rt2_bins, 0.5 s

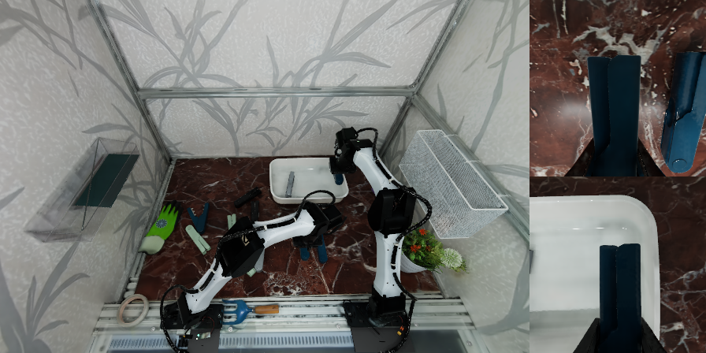R 527 -257 141, 39 -2 -92, -2 -100 1, 30. L 234 -85 56, 15 2 -99, 1 -100 -2, 30. Camera -121 61 882, 64 0 -77, -1 -100 -1

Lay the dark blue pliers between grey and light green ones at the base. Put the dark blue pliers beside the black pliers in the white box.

0 135 129 119 128 128 128 182 127 125 118 127 128 126 182
